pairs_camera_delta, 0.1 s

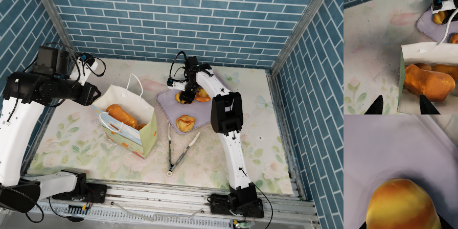R 65 -87 1078, -26 37 89, 30 -84 44, 62. L -268 -76 713, 25 -4 97, 90 38 -22, 44. Camera 884, 2 -53 -85

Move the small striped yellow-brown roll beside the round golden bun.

R: position x=+1 y=-2 z=-3 rotation rx=+0.5 ry=+0.1 rz=-0.1 grip=-11 | L: rotation rx=+0.0 ry=+0.0 rz=+0.1 grip=+1
